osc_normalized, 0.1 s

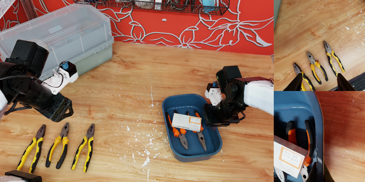R 319 -207 50, 14 15 -98, 22 -97 -12, 4. L 230 257 186, 36 -18 -92, -46 -89 -1, 61. Camera -109 1 724, 62 7 -78, 13 -99 1

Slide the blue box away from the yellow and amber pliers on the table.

[0.028, -0.077, -0.002, 0.001, 0.004, -0.035, 1.00, 0.000, 0.000, 0.000, 0.000, 0.000, 0.000, -0.27]
